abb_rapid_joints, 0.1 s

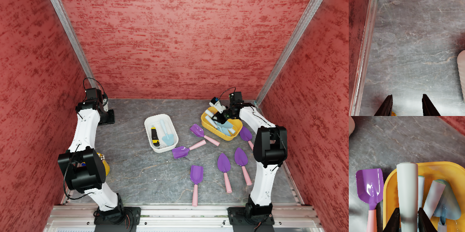R joints 4 120 97 -38 -27 -35, 503 -194 107, 41 46 -79, 74 -68 -2, 20. L joints 14 97 92 -57 2 2, 402 393 196, 44 8 -89, 18 -98 0, 36. Camera -125 62 887, 63 -1 -78, 0 -100 2
T_ROB_R: MoveAbsJ [3.7,120.4,97.2,-37.6,-26.8,-35.3], vmax, fine, tool0;
T_ROB_R: g_MoveTo 20.0;
T_ROB_L: MoveAbsJ [13.8,97.1,91.5,-57.3,1.6,2.4], vmax, fine, tool0;
T_ROB_L: g_MoveTo 36.2;

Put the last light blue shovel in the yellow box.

T_ROB_R: MoveAbsJ [-1.1,125.1,98.4,-32.9,-28.6,-35.6], vmax, fine, tool0;
T_ROB_R: g_MoveTo 0.0;
T_ROB_L: g_MoveTo 37.0;
